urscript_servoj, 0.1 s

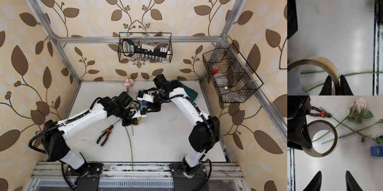R joints 25 98 95 -70 -30 -50, 294 -70 230, 1 56 -83, 99 -14 -8, 37. L joints -44 92 79 -53 20 36, 227 0 185, 3 -52 -86, -100 -7 1, 12. Camera -139 -61 899, 62 2 -78, 1 -100 -2
servoj([0.4445, 1.7090, 1.6532, -1.2139, -0.5264, -0.8682]) # right
rq_move(153) # right
servoj([-0.7760, 1.6038, 1.3713, -0.9304, 0.3472, 0.6314]) # left
rq_move(222) # left

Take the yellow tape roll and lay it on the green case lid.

servoj([0.4515, 1.7172, 1.6596, -1.2108, -0.5270, -0.8690]) # right
rq_move(150) # right
servoj([-0.7740, 1.6037, 1.3667, -0.9289, 0.3434, 0.6287]) # left
rq_move(255) # left
